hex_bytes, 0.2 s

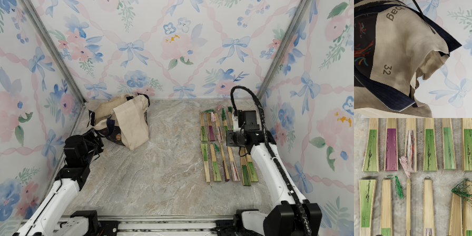R 253 698 450, 0 83 56, 100 0 1, 50. L -367 684 464, -11 33 94, -42 -87 25, 41. Camera 889, 0 78 63, 100 0 0

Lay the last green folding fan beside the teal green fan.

done
